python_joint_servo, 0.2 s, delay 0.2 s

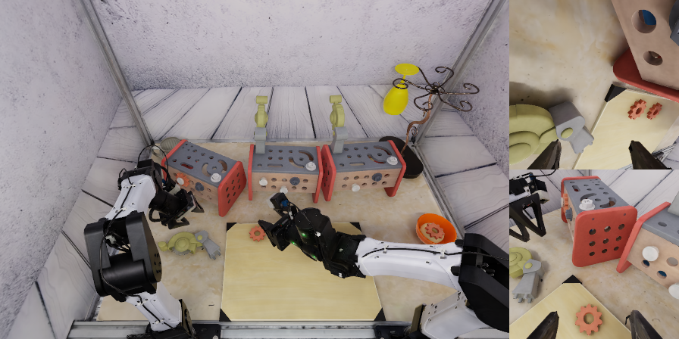R joints 60 90 48 19 13 6, 271 72 173, 66 65 -38, 70 -72 -1, 58. L joints 16 96 70 -62 29 -12, 315 307 108, 17 -47 -87, 40 -77 49, 56. Camera -125 94 848, 65 2 -76, 1 -100 -2
right.servo_j([1.043, 1.570, 0.835, 0.326, 0.223, 0.111])
right.gripper.move(0.058)
left.servo_j([0.277, 1.684, 1.216, -1.082, 0.504, -0.202])
left.gripper.move(0.056)

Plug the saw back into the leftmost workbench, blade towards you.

left.servo_j([0.050, 1.901, 1.400, -1.420, 0.219, -0.704])
